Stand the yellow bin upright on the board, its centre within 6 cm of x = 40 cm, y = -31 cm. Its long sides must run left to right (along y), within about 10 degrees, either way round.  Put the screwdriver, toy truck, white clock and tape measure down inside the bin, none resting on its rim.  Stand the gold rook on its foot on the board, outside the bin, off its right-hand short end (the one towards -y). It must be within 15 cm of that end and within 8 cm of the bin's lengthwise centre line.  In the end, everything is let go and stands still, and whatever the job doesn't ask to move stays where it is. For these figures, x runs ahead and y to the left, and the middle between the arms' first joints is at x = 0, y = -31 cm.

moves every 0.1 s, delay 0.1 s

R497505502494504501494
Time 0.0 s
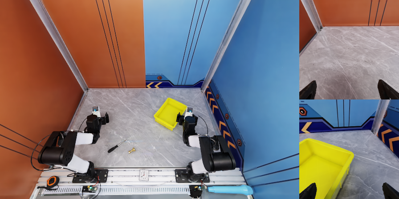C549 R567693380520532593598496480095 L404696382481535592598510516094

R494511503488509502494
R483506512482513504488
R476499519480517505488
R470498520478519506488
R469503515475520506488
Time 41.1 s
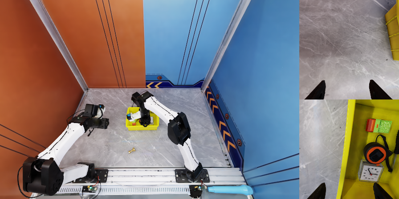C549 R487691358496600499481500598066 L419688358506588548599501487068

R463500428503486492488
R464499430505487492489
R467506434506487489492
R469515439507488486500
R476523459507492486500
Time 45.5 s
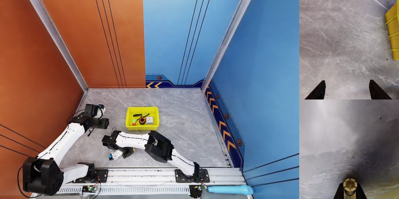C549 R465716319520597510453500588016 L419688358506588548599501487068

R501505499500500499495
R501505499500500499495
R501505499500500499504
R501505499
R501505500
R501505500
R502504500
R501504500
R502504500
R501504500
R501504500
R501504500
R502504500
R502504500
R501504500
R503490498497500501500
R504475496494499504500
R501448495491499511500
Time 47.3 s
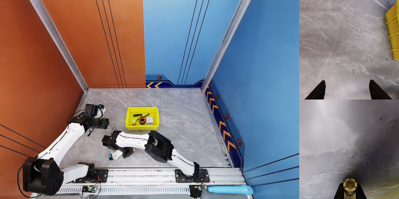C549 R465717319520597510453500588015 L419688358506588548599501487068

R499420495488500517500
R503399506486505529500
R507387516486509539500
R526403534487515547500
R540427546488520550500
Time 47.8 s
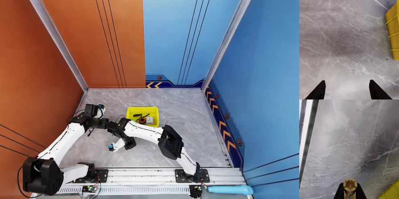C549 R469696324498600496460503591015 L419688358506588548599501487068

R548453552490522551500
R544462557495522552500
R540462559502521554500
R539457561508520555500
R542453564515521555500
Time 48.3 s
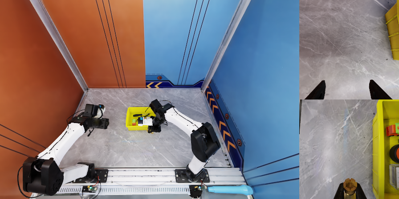C549 R499690346449586494501508600015 L419688358506588548599501487068

R545450567519521553500
R543449563523520548500
R542447560525518543500
R534450551525514536500
R530453544524512530500
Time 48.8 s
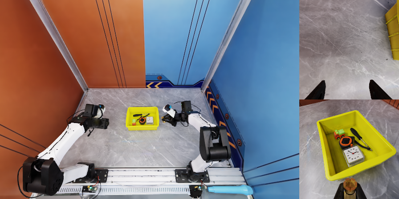C549 R523689370418550530537506592015 L419688358506588548599501487068

R523462535521508523500
R520468529520506518500
R514478522519503513500
R510489516518501509500
R504506510516499506500
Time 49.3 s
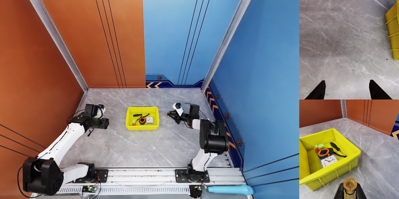C549 R533692380416527548551507586015 L419688358506588548599501487068

R501519508515498504500
R500524506513498502500
R501522506512498502500
R501505508512498501500
R501497508510498501500
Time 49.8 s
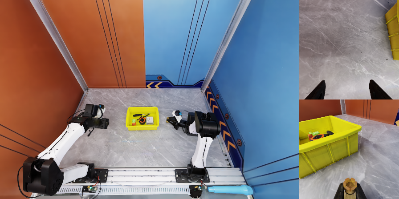C549 R534710379415522548550507586015 L419688358506588548599501487068

R502496507505500500500
R502496507
R503496507
R503496507
R503496507
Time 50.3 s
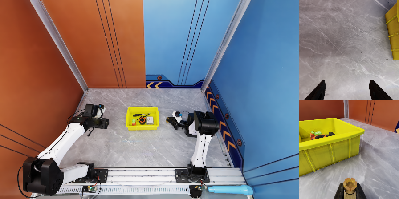C549 R533711379413518547548501588015 L419688358506588548599501487068

R503496507
R503496507499502500530
R502496506499502500530
R501494504501501501518
R500491504504499501500
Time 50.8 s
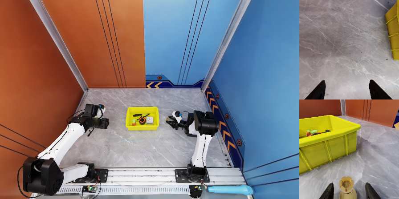C549 R534712381415521549551504586045 L419688358506588548599501487068

R500490503505499501500
R499491502505498500500
R499493500504498500500
R499494500503498500500
R499486498500499500500
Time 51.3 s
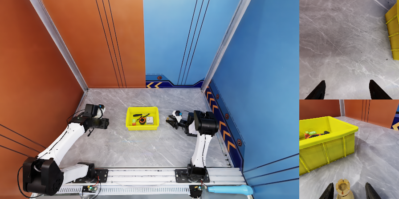C549 R534711382415520550551504586045 L419688358506588548599501487068

R500478496497500500500
R506472491492508493500
R512473486487516487500
R519484476480525480500
R524498470474530476500
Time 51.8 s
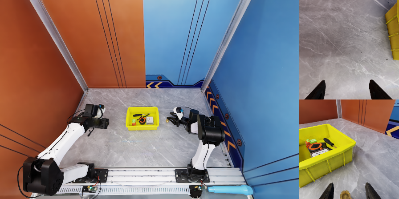C549 R536698381421525556558501582045 L419688358506588548599501487068

R527512463467535475500
R527520457462537476500
R530524452458539478500
R533523449457541479500
R533513453459540482500
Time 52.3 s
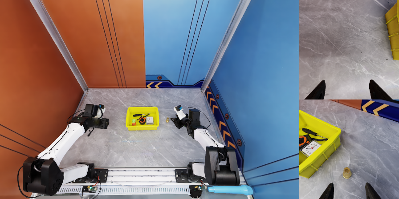C549 R543691370456559568585501553045 L419688358506588548599501487068

R532504456462539484500
R527501465470531488500
R520500472477523491500
R514505478484515493500
R509507484489509495500
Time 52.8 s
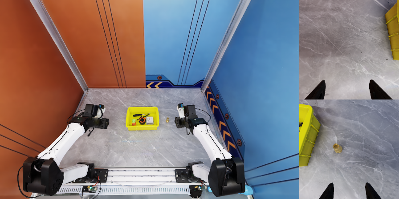C549 R549687362487583555598502520045 L419688358506588548599501487068

R506506488493505496500
R505504492495503497500
R503502495497501497500
R502501496498501497500
R501500497499501497500
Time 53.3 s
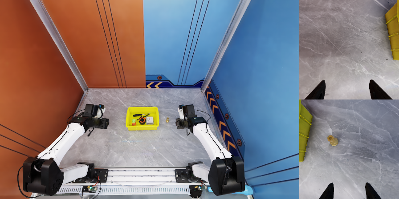C549 R551689359492587549599501515045 L419688358506588548599501487068

R501499499
hold
hold
hold
hold
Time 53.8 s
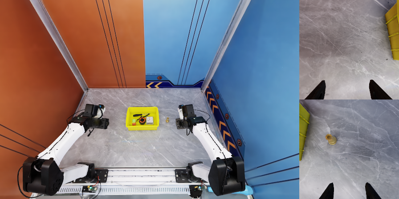C549 R551689358494587548599498514045 L419688358506588548599501487068

hold
hold
hold
hold
hold
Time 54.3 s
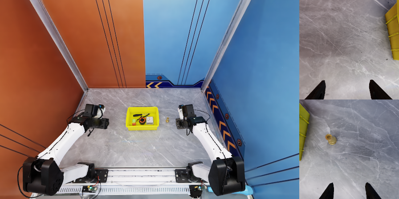C549 R551689358495587548599498514045 L419688358506588548599501487068

hold
hold
hold
hold
hold
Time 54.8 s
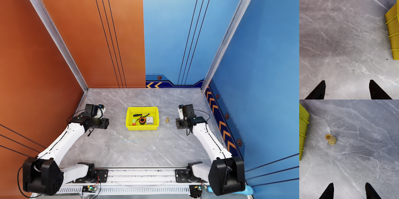C549 R551689358495587548599498514045 L419688358506588548599501487068

hold
hold
hold
hold
hold
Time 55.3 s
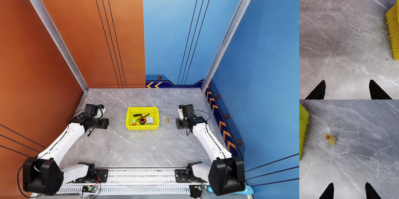C549 R551689358495587548599498514045 L419688358506588548599501487068

done
